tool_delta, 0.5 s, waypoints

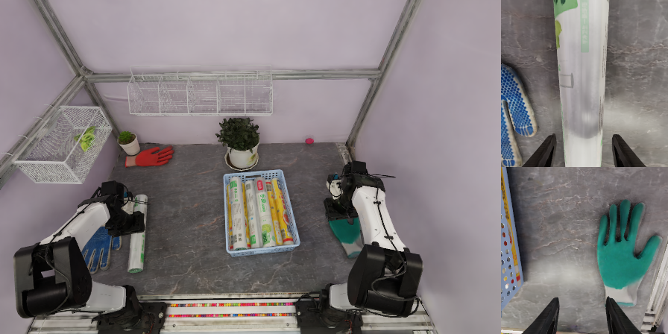R 289 738 394, -3 98 20, 99 1 11, 46. L -425 814 374, -3 98 18, 98 -1 21, 56. Camera 879, 0 77 63, 100 0 0

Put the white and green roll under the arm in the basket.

R500500500500500500499 L507499546500506500499
